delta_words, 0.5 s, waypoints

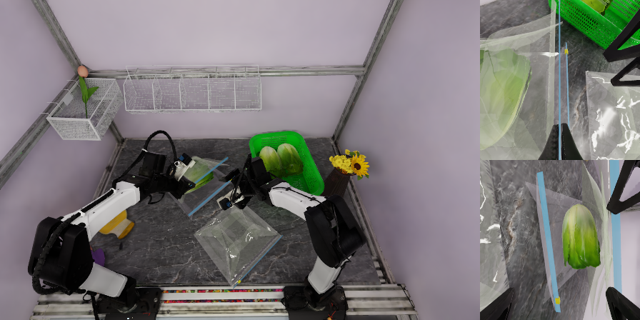R -56 762 476, -73 61 31, -40 -75 53, 91. L -190 735 481, 58 70 41, 71 -19 -68, 3. Camera 894, -1 77 63, 100 1 0

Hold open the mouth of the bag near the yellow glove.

R left 7 down 4 away 8 tipaway 0 open 1 L left 54 up 63 away 50 tipnear 8 cw 2 tipright 7 close 3
